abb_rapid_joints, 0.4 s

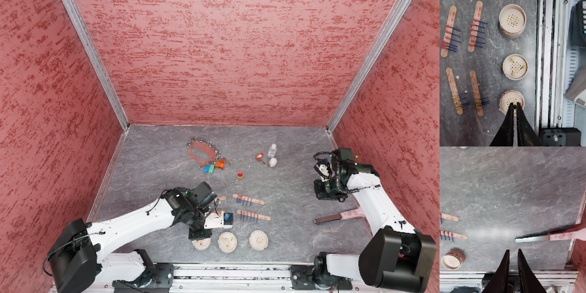R joints -8 76 59 -61 -3 -8, 255 -336 136, 21 0 -98, 0 -100 0, 13. L joints -50 72 47 -49 17 36, 123 82 106, -5 -38 -92, -100 -2 7, 5. Camera -124 56 882, 63 -1 -77, 1 -100 1
T_ROB_R: MoveAbsJ [-8.4,76.4,58.8,-61.0,-2.6,-7.8], vmax, fine, tool0;
T_ROB_R: g_MoveTo 12.8;
T_ROB_L: MoveAbsJ [-49.9,72.1,47.2,-49.0,16.8,35.5], vmax, fine, tool0;
T_ROB_L: g_MoveTo 4.5;

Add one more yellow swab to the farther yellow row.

T_ROB_R: g_MoveTo 13.7;
T_ROB_L: MoveAbsJ [-49.5,78.9,54.8,-52.0,7.2,15.0], vmax, fine, tool0;
T_ROB_L: g_MoveTo 0.0;
